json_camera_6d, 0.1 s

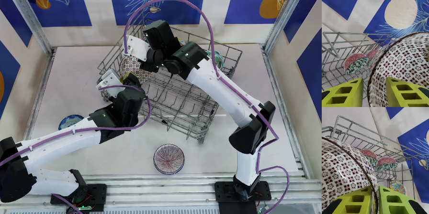R -63 -178 790, -49 -25 84, 32 -94 -10, 5. L -121 -99 804, -15 -74 66, 77 -50 -39, 23. Camera 938, -1 -52 -86
{"right": {"position": [-0.063, -0.178, 0.790], "rotation": [-0.813, -0.220, -0.539, 0.321, -0.942, -0.100], "gripper": 0.005}, "left": {"position": [-0.121, -0.099, 0.804], "rotation": [-0.620, -0.450, -0.643, 0.771, -0.503, -0.391], "gripper": 0.023}}

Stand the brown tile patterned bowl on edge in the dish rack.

{"right": {"position": [-0.063, -0.181, 0.785], "rotation": [-0.804, -0.218, -0.553, 0.326, -0.940, -0.104], "gripper": 0.000}, "left": {"position": [-0.122, -0.097, 0.808], "rotation": [-0.612, -0.458, -0.645, 0.777, -0.502, -0.381], "gripper": 0.024}}
